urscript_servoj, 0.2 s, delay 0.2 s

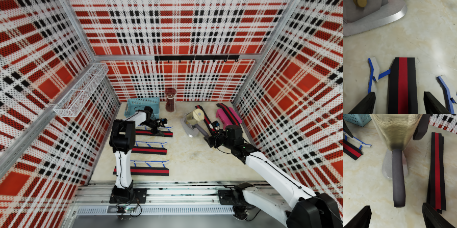R joints 14 64 37 -14 -14 -12, 314 -184 148, 66 41 -64, 53 -85 0, 71. L joints -8 127 92 -50 45 84, 412 129 46, -4 -70 -71, -100 5 0, 66. Camera -43 58 798, 64 1 -77, 1 -100 0
servoj([0.2487, 1.1211, 0.6491, -0.2379, -0.2366, -0.2154]) # right
rq_move(48) # right
servoj([-0.1402, 2.2240, 1.6051, -0.8706, 0.7775, 1.4580]) # left
rq_move(63) # left

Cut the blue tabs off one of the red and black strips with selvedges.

servoj([0.2534, 1.2516, 0.6203, -0.0778, -0.2424, -0.2161]) # right
rq_move(51) # right
servoj([-0.1402, 2.2240, 1.6051, -0.8706, 0.7812, 1.4580]) # left
rq_move(64) # left
